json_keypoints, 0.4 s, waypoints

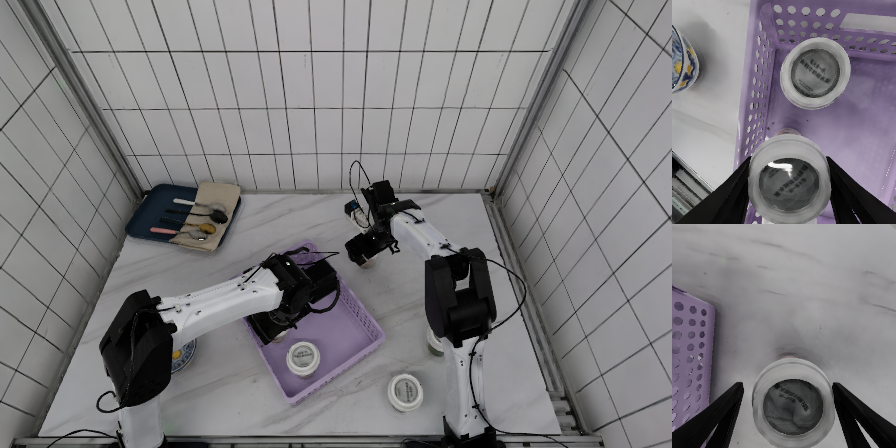R 480 -139 67, 31 26 -92, 63 -78 -1, 91. L 257 77 97, 21 29 -93, 67 -74 -8, 72. Camera -116 -62 889, 64 0 -77, 0 -100 0
{"right": {"points": [443.4, -170.1, 176.9, 445.2, -96.1, 67.3, 515.0, -182.6, 66.4]}, "left": {"points": [231.5, 42.1, 209.0, 287.5, 42.8, 93.3, 226.0, 110.9, 100.5]}}

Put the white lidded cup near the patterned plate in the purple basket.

{"right": {"points": [443.6, -170.0, 177.0, 445.1, -95.7, 67.4, 515.4, -182.9, 66.4]}, "left": {"points": [236.3, 37.7, 178.8, 294.7, 34.7, 65.4, 236.4, 99.0, 66.9]}}
